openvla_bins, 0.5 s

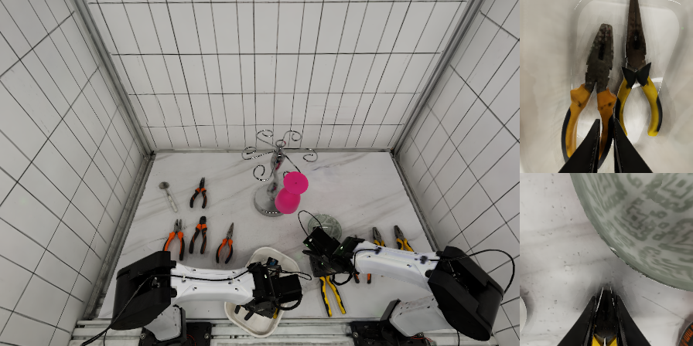R 203 309 876, -4 40 91, 98 -15 11, 22. L -6 383 783, -3 50 86, 93 34 -17, 15. Camera 884, -1 -65 -76

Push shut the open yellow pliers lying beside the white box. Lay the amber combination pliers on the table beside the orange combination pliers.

128 128 131 128 138 138 0 128 111 108 129 127 127 0
